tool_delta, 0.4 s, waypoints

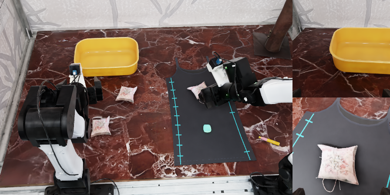R 233 823 659, -33 73 60, 88 0 48, 93. L -220 782 668, -13 23 96, 99 1 13, 93. Camera 883, 0 79 61, 100 0 0

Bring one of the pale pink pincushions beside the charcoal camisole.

R520492532501499499500 L500500500
